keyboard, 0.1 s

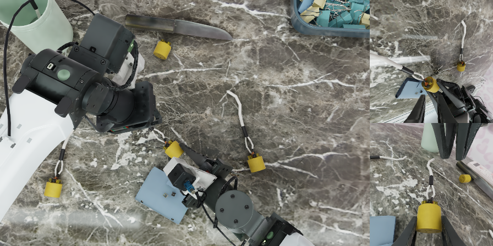R 5 691 48, -64 38 67, 62 -25 74, 31. L -44 629 106, 48 87 -9, 88 -47 12, 18. Camera 768, 2 99 16, 100 -2 0

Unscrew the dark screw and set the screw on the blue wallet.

R> x31 L> d6 f2 s5 k1 q3 j1 x1
